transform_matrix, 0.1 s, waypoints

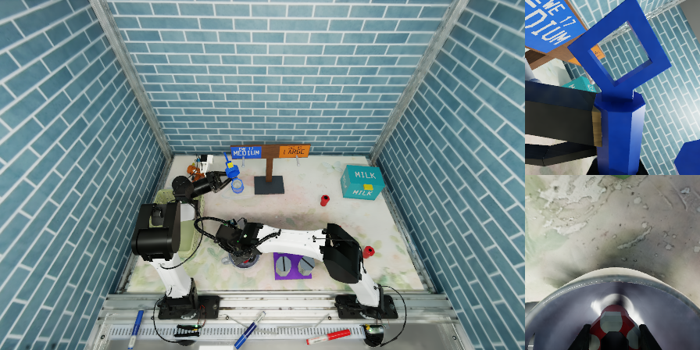R 174 128 65, 24 14 -96, 50 -87 0, 36. L 400 171 251, 38 -92 12, -45 -7 89, 23. Camera -128 61 883, 64 -1 -77, 0 -100 1
right matrix: 0.832 0.501 0.238 0.174 0.481 -0.865 0.141 0.128 0.276 -0.003 -0.961 0.065; gripper: 0.036
left matrix: 0.812 -0.445 0.378 0.400 0.389 -0.072 -0.919 0.171 0.436 0.892 0.115 0.251; gripper: 0.023

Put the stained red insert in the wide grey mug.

right matrix: 0.834 0.501 0.231 0.173 0.483 -0.865 0.137 0.128 0.268 -0.003 -0.963 0.066; gripper: 0.050
left matrix: 0.810 -0.449 0.378 0.400 0.389 -0.072 -0.918 0.171 0.440 0.891 0.116 0.251; gripper: 0.000
